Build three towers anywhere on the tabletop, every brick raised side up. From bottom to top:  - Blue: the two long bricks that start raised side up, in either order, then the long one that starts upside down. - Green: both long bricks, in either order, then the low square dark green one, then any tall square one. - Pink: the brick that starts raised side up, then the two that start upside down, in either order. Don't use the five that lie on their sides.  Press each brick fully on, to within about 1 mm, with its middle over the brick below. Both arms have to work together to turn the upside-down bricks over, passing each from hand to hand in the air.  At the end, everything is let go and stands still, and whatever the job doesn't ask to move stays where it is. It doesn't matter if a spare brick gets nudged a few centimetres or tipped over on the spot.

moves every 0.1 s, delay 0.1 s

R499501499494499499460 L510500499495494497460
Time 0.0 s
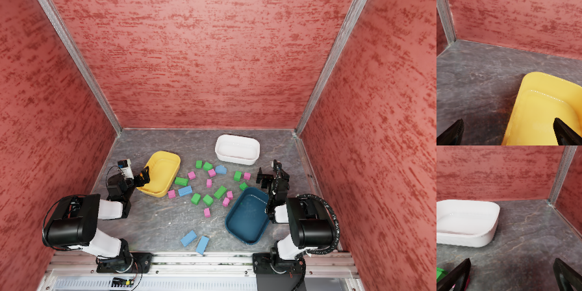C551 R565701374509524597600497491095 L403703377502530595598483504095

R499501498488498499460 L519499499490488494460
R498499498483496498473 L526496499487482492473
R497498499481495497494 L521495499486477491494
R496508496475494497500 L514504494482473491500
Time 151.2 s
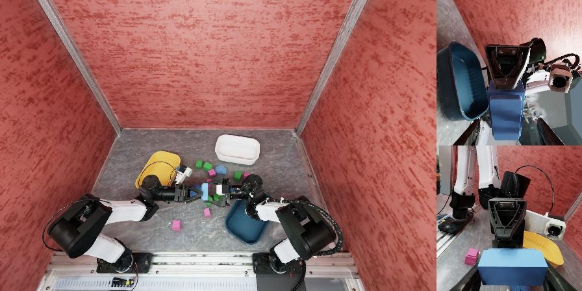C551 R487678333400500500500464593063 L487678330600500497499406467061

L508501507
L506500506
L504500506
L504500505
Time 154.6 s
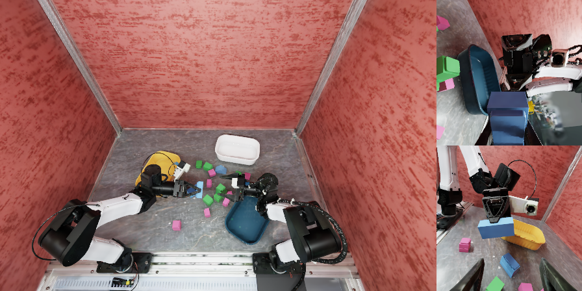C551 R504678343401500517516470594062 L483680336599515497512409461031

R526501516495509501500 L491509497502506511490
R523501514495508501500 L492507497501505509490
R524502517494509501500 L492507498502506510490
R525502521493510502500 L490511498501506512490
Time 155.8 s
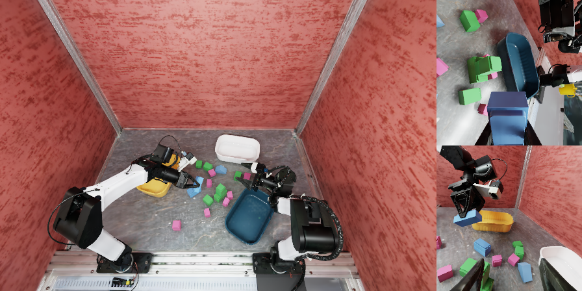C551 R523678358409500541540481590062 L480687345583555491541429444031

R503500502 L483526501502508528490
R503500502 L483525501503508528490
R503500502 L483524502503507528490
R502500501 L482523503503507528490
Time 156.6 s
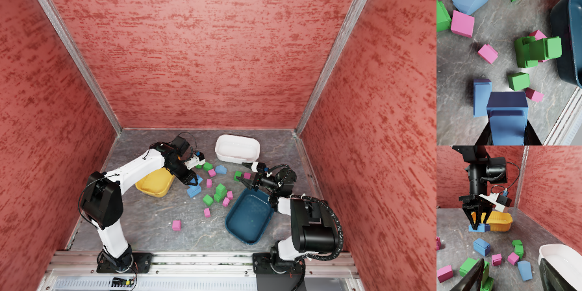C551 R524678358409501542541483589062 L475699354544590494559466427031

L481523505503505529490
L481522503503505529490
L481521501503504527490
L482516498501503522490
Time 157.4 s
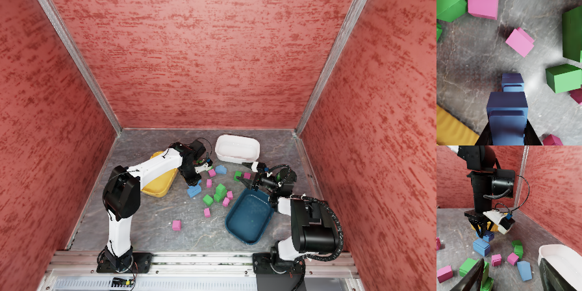C551 R524678358409501542542483589062 L471709359507600503558498419031

L493515490496499507490
L493515491496498506490
L492513491496498506490
L492511491496498505490
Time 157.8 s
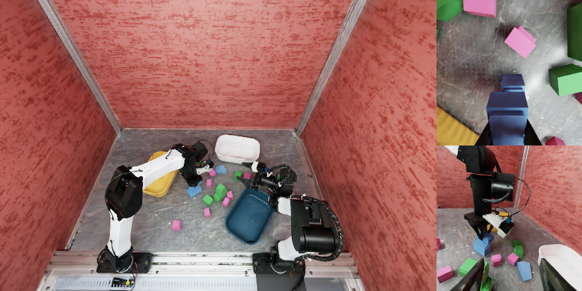C551 R524678358409501542542483589062 L471711359504600503557500418031

L492509490496498504490
L492508490496497504490
L492508490496497504490
L492507490496497504490
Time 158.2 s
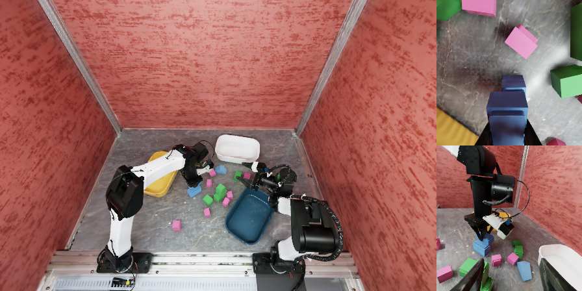C551 R524678358409501542542483589062 L471712359503600503557501418031

L493506491496498503490
L494504493497498502490
L496503495498499501490
L497501497
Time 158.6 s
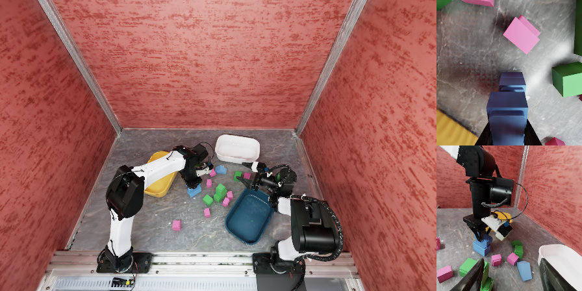C551 R524678358409501542542483589062 L470713358501600502559501419031

L498500498
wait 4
L501499499
L503499498500500500490
L503500499
L503500499499500500490
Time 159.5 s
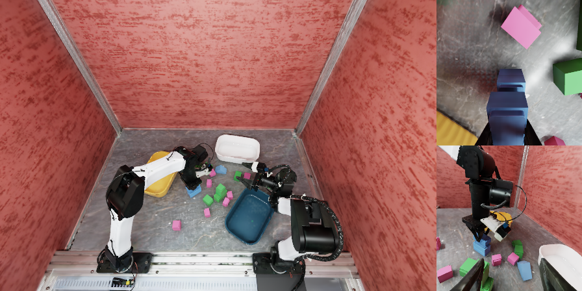C551 R524678358409501542542483589062 L469714357500600500559500419031

L503501499
L503503499
L503504500499500501490
L502505500
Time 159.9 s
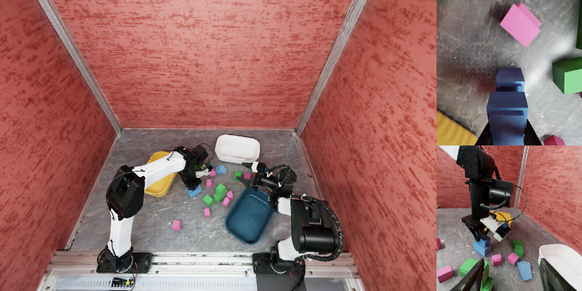C551 R524678358409501542542483589062 L469714356500600500559500419031

L502506500
L503506501
L503507500499500501490
L503509500498500501490
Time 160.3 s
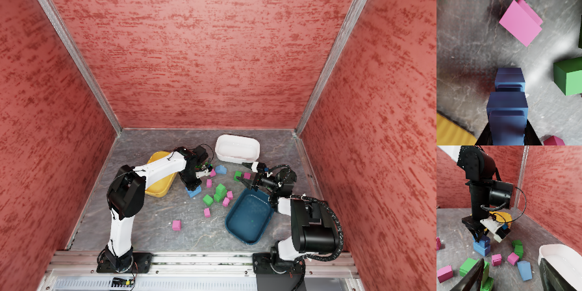C551 R524678358409501542542483589062 L469715356499600499559500420031

L503508500
L503505500
L503505500
L503505501
L503505501
L503505501
L502505500
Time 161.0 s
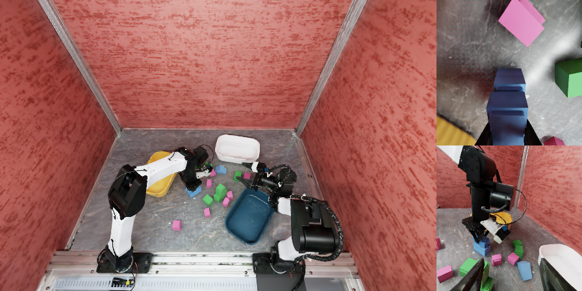C551 R524678358409501542542483589062 L469716356498600498560499420031

L502505500
L501505500
L501505500
L501505500
L501505499
L504511497498501500490
L507518494497501498490
L508520493496498498490
L508522492495494498490
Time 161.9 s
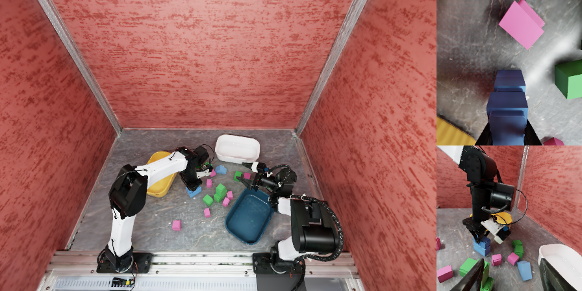C551 R524678358409501542542483589062 L470716356499600498560500420031

L507522492495502499490
L505522492495512499490
L505522492495505499490
L505522491495495499490
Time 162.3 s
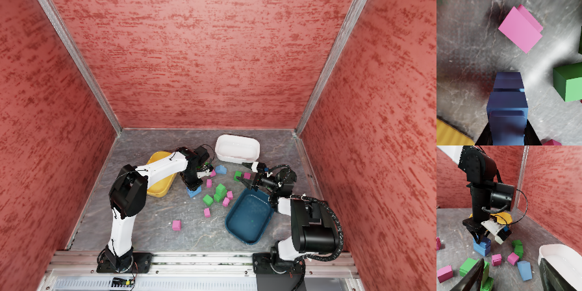C551 R524678358409501542542483589062 L470716356499600499559499419031

L505522492495500499490
L505523492495509499490
L505523492495503499490
L506523492495494499490
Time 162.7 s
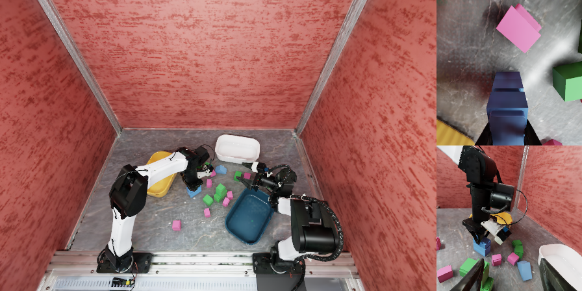C551 R524678358409501542542483589062 L470716356499600498559499420031

L506522492495500499490
L505520493495509499490
L505519493495504499490
L505519492495495499490
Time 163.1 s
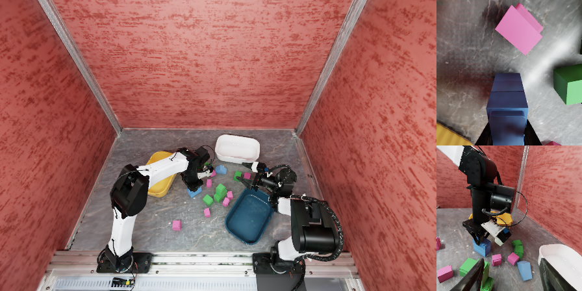C551 R524678358409501542542483589062 L471717356499600498560499420031

L505519493495501499490
L505519493495509499490
L505519493495503499490
L505519492495494499490
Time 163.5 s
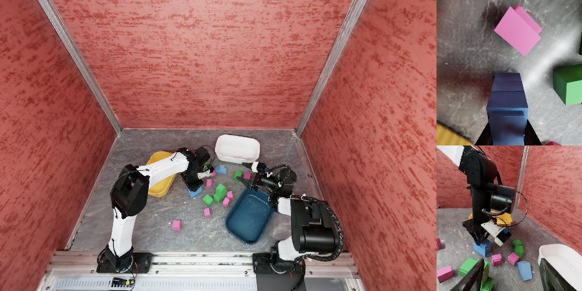C551 R524678358409501542542483589062 L471717356499600498559499420031

L505520493495501499490
L504520493496509499490
L504520493495503499490
L505520493495494499490
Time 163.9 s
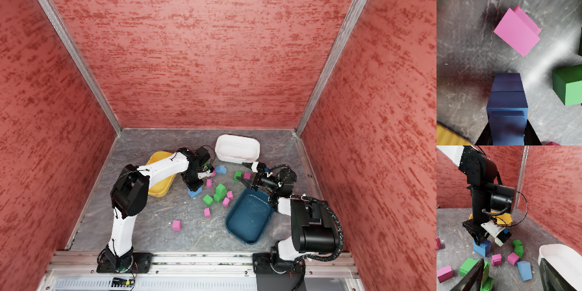C551 R524678358409501542542483589062 L471717356499600498559499419031

L505520493495501499490
L504520493496509499490
L504520493495503499490
L505521492495494499490
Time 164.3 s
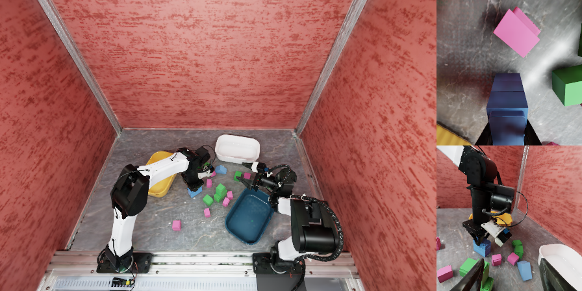C551 R524678358409501542542483589062 L471717356499600498560499420031

L505521493495501499490
L504521493495509499490
L497524490494506502490
L491528487492501505490
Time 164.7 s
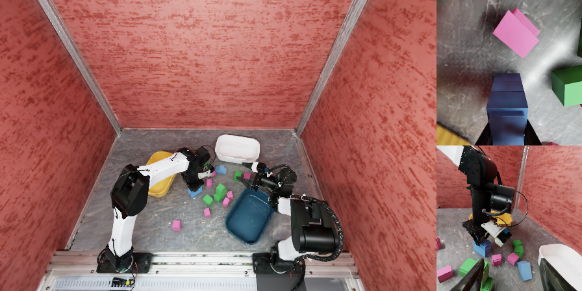C551 R524678358409501542542483589062 L471717356499600498559499420031

L488529486492499508490
L484530485491499510490
L486530486491499511490
L487530487491499511490
L492515493496499505490
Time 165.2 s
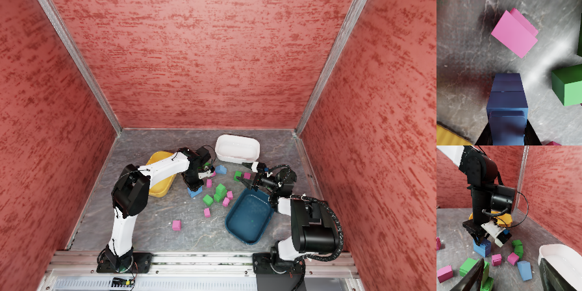C551 R524678358409501542542483589062 L471717356498600498559499419031

L496499499501499499490
L496500499
L496501499
L496501499
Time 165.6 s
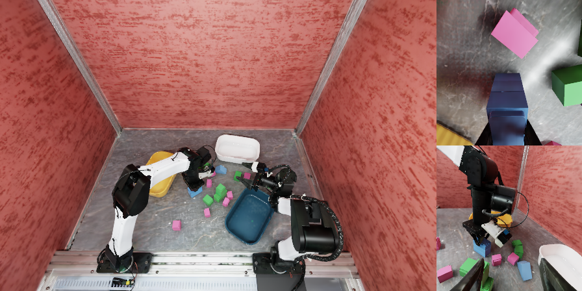C551 R524678358409501542542483589062 L471717356498600498559500419031

L496501499
L496501499
L495501499
L495501499
L496501499
L491513492497500502490
L486526485494500503490
L484530483494500504490
L485531484493500505490
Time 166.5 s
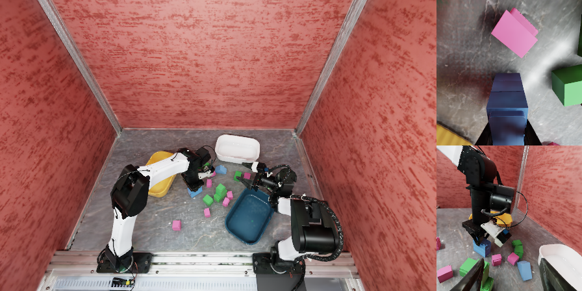C551 R524678358409501542542483589062 L471717356499600499559500419031

L486532484492500506490
L492517493494500504490
L499503501497500502490
L499498501497500503524
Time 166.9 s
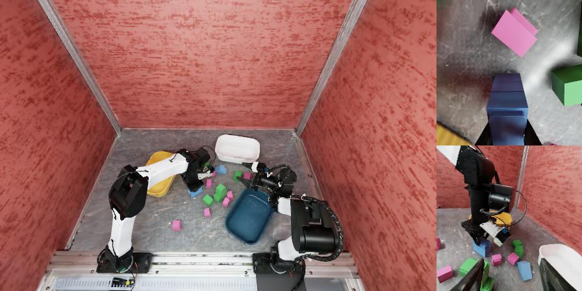C551 R524678358409501542542483589062 L471717356499600500559500419031

L499492502498500502524
L498492501499499501523
L498489501
L499489502
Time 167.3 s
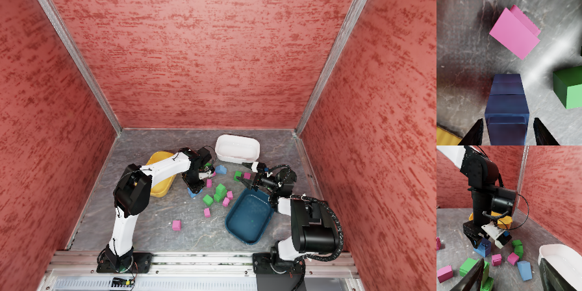C551 R524678358409501542542483589062 L471718356497600497559499419055

L499489502
L500490502
L500490502
L501476503502500498500
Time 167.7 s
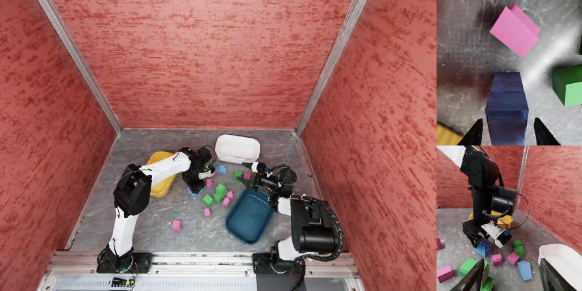C551 R524678358409501542542483589062 L471717356497600496559499420055

L502461504503501497500
L510462517507503492500
L516470526509505487500
L514482524508505488500
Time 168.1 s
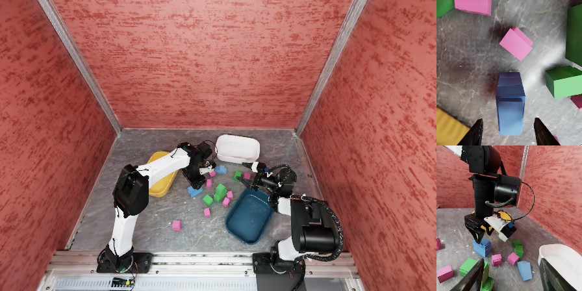C551 R524678358409501542542483589062 L474710359500600500559500419055

L518492530509506486486
L524498536511508483486
L525501535511508484492
L526504535511507484500
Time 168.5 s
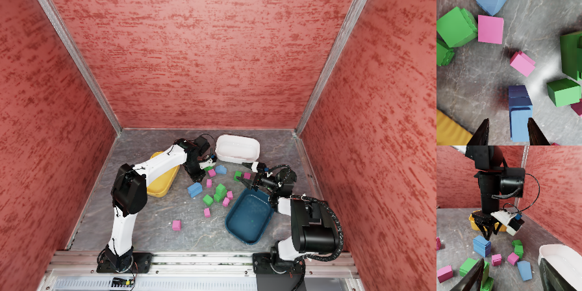C551 R524678358409501542542483589062 L478707367514599508555499417042

L525508532510507486500
L524511530509507487500
L521511527508506488500
L517510523506505490500
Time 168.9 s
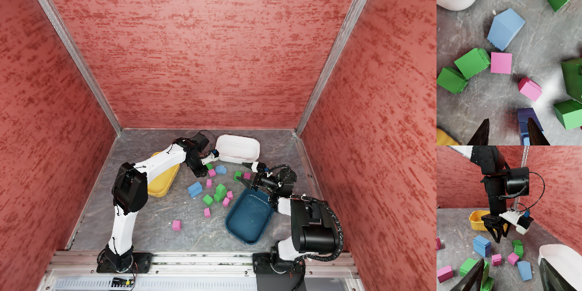C551 R524678358409501542542483589062 L483709375524596514552499414042

L514510518505505492500
L512512514504504493500
L511512512504504494500
L510513511504504494500
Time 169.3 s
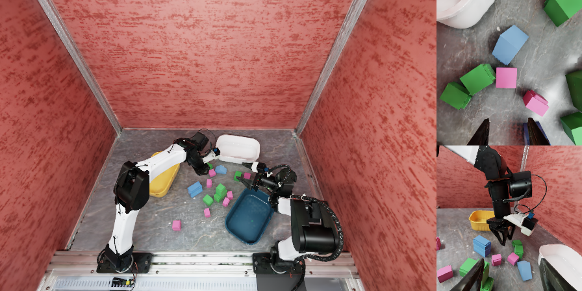C551 R524678358409501542542483589062 L485710378529594516550499414042

L509515511504504494500
L508516511504503495500
L507513509503503495500
L507510508503503496500
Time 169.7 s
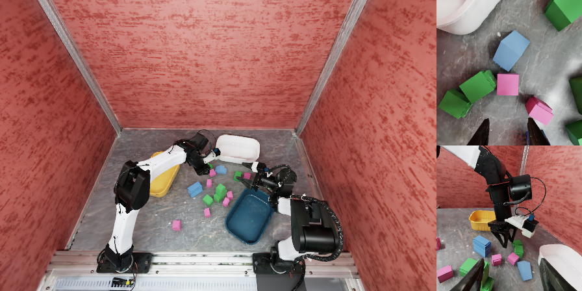C551 R524678358409501542542483589062 L486712379532593517549499413042

L506508507502502496500
L505508506502502497500
L504508505502502497500
L504508505502502498500
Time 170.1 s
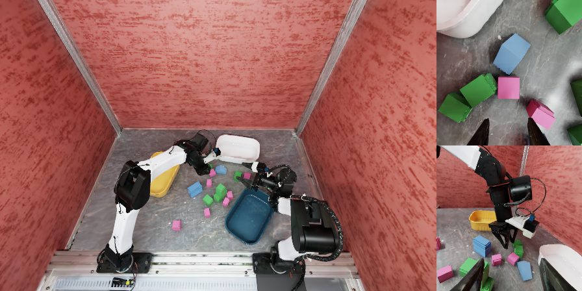C551 R524678358409501542542483589062 L487712380533593518549499413042

L503507504
L503504504
L502501502
hold
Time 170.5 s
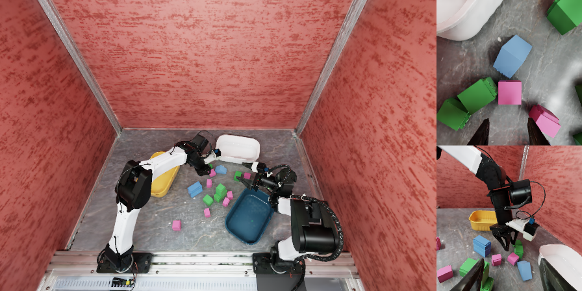C551 R524678358409501542542483589062 L487715381535592518547500412042

hold
hold
hold
L501513498
L502523497499501500500
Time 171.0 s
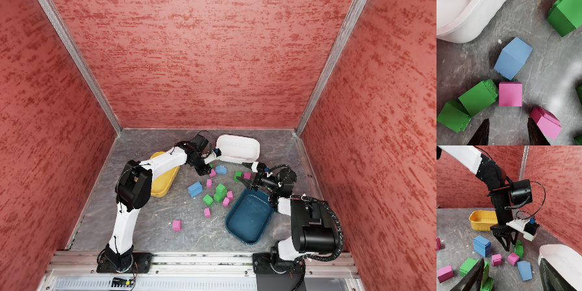C551 R524678358409501542542483589062 L488715381535592519547500412042

L502525497
L504524500
L504519502
L505512502
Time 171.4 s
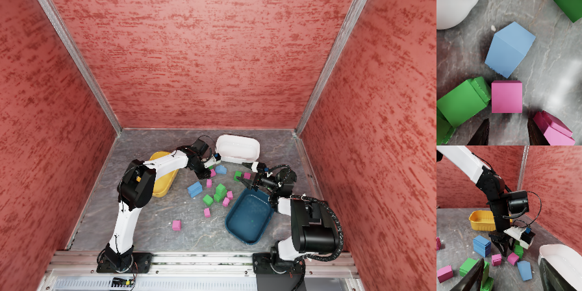C551 R524678358409501542542483589062 L487723380534592517547499412042

L505507502
L506503503
L509501504
L511501505
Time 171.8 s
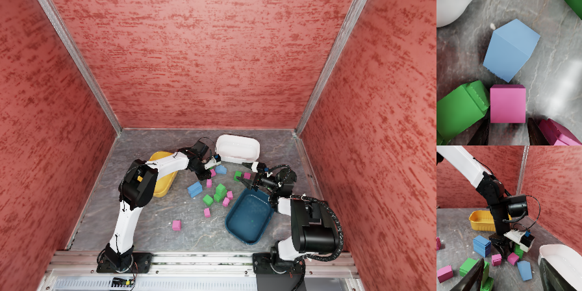C551 R524678358409501542542483589062 L488726380535592518547499412042

L512498506
L513495507
L513493505
L513494503
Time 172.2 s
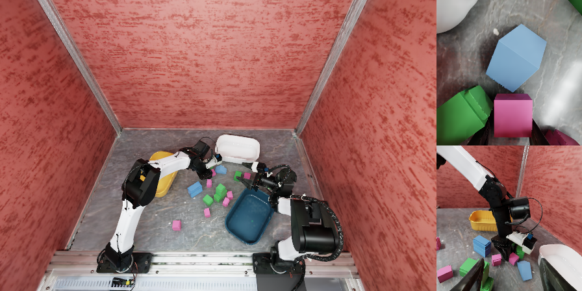C551 R524678358409501542542483589062 L489727383536592518547500412042

L511496501
L510498499
L507498499
L506497498
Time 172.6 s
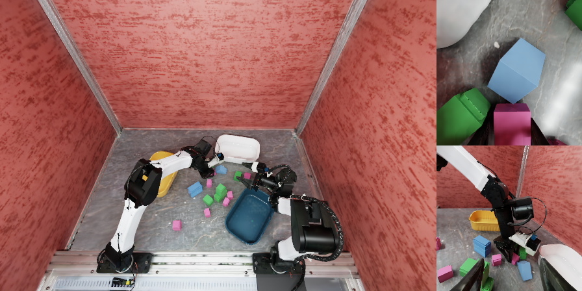C551 R524678358409501542542483589062 L492726384536591519546500411042

L504497498
L504496498
L504496498
L504496498
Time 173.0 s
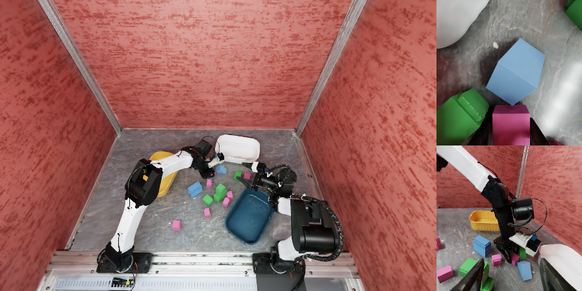C551 R524678358409501542542483589062 L492727384536592518546500411042

L504497499
L502498499
hold
L498502501
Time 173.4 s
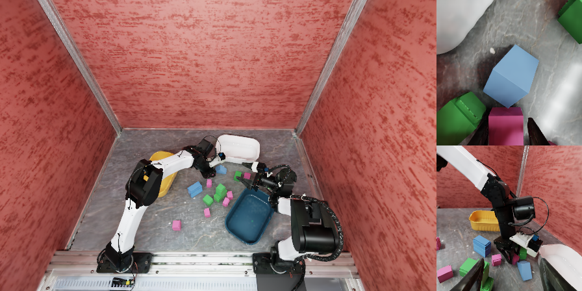C551 R524678358409501542542483589062 L493725383536592518546499411042

L498501501
hold
hold
hold
